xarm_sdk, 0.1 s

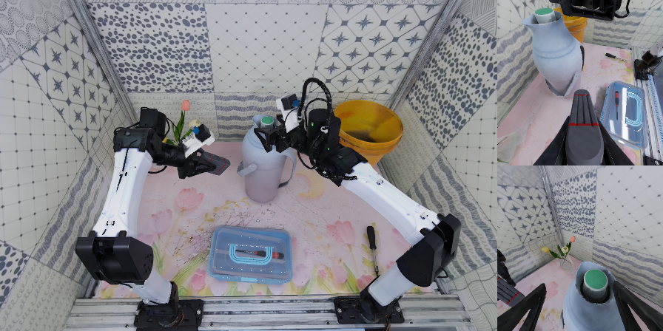R 420 0 399, 73 67 -17, 67 -74 -5, 86. L 329 173 330, 24 -78 -58, -96 -29 -1, 26. Camera -133 69 885, 63 -1 -77, -1 -100 0
right.set_servo_cartesian([419.8, 0.0, 399.0, -162.1, -80.0, 24.3])
right.set_gripper_position(838)
left.set_servo_cartesian([329.2, 173.5, 330.4, -178.6, -54.8, -74.3])
left.set_gripper_position(251)

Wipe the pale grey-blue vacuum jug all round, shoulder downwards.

right.set_servo_cartesian([430.3, -21.0, 417.7, -171.8, -83.8, 15.7])
right.set_gripper_position(849)
left.set_gripper_position(121)
